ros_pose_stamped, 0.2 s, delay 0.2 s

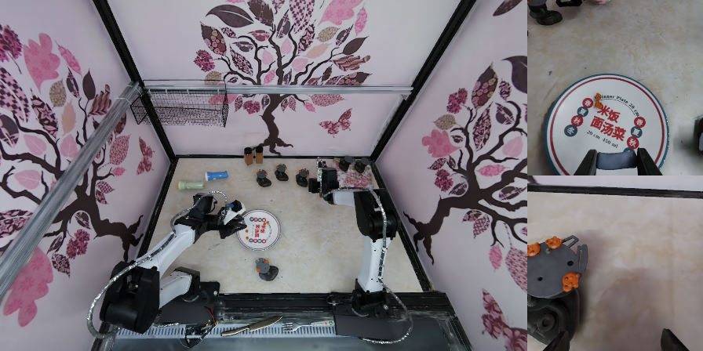R 531 -194 47, 77 12 -63, 15 -99 0, 67. L 233 142 135, 31 -79 -53, -92 -39 6, 29. Camera -145 37 903, 63 4 -78, 7 -100 1
right_pose: {position: {x: 0.5306, y: -0.1939, z: 0.0466}, orientation: {x: -0.901, y: -0.066, z: -0.428, w: 0.034}}
right_gripper: {position: 0.0666}
left_pose: {position: {x: 0.2326, y: 0.1421, z: 0.1346}, orientation: {x: 0.738, y: -0.470, z: 0.390, w: 0.286}}
left_gripper: {position: 0.0294}

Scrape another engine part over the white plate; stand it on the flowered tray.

right_pose: {position: {x: 0.5127, y: -0.1428, z: 0.0749}, orientation: {x: -0.876, y: -0.144, z: -0.455, w: 0.076}}
right_gripper: {position: 0.0673}
left_pose: {position: {x: 0.2329, y: 0.1421, z: 0.1349}, orientation: {x: 0.738, y: -0.470, z: 0.390, w: 0.286}}
left_gripper: {position: 0.0000}
